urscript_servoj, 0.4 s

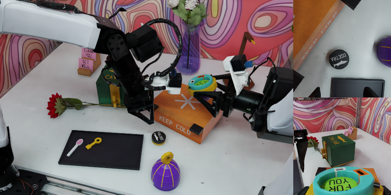R joints 1 91 25 55 -69 -9, 313 -146 162, 36 93 -5, 93 -36 0, 80. L joints -49 99 75 -47 14 25, 229 -13 108, 3 -40 -92, -97 -25 7, 47. Camera -243 -130 566, 74 20 -64, 26 -97 0
servoj([0.0208, 1.5807, 0.4428, 0.9678, -1.2001, -0.1521]) # right
rq_move(32) # right
servoj([-0.8559, 1.7311, 1.3076, -0.8153, 0.2375, 0.4407]) # left
rq_move(123) # left

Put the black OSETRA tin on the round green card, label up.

servoj([0.0207, 1.5804, 0.4388, 0.9644, -1.1972, -0.1523]) # right
rq_move(145) # right
servoj([-0.8627, 1.7318, 1.2285, -0.7522, 0.2015, 0.5318]) # left
rq_move(124) # left
